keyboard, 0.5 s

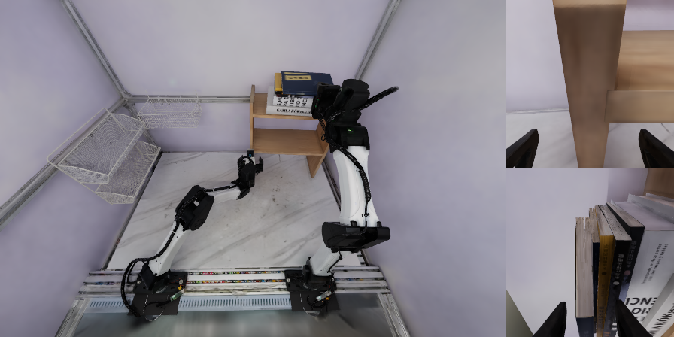R 235 255 560, -5 -2 100, -2 100 2, 44. L -4 654 617, 5 7 100, 100 1 -5, 90. Camera 795, 1 77 63, 100 -1 0

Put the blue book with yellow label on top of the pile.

R> r2 k1 z2 L> x1
